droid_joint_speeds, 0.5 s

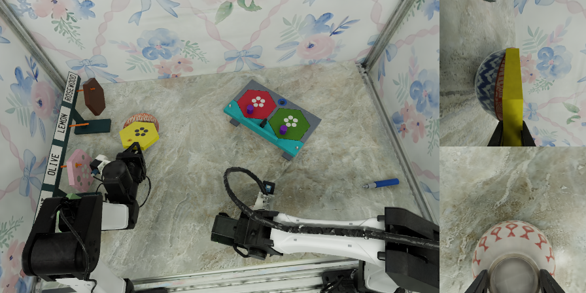R joints 70 99 64 -55 29 90, 178 -57 69, 44 -18 -88, -35 -94 1, 49. L joints -2 104 27 61 -1 -87, 429 286 87, 96 -3 -29, 29 -6 96, 15. Camera 3 52 853, 47 -2 -88, -9 -100 -2

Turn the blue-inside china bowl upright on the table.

[0.00, 0.01, 0.01, -0.01, 0.00, 0.00, 0.93, 0.24, -0.43, 0.28, -1.05, 0.45, 0.67, 1.00]
